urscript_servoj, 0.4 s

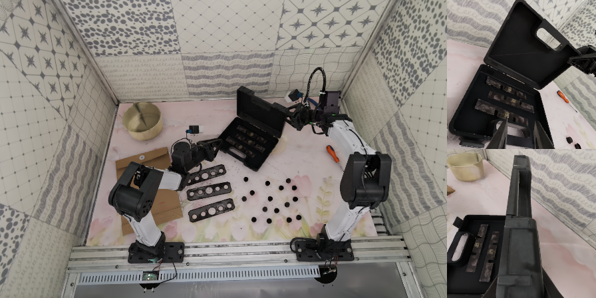R joints 0 104 81 -18 -45 -35, 481 -192 195, 53 70 -48, 81 -59 3, 31. L joints -22 101 35 56 25 -31, 391 78 137, 68 -72 -15, -52 -62 58, 28. Camera -139 38 977, 51 2 -86, -1 -100 -2
servoj([-0.0058, 1.8172, 1.4095, -0.3206, -0.7870, -0.6165]) # right
rq_move(170) # right
servoj([-0.3764, 1.7579, 0.6128, 0.9840, 0.4282, -0.5371]) # left
rq_move(179) # left

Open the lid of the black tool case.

servoj([-0.0146, 1.8259, 1.4172, -0.3459, -0.8051, -0.5913]) # right
rq_move(174) # right
servoj([-0.3025, 1.7509, 0.5780, 1.0914, 0.7161, -1.2501]) # left
rq_move(147) # left
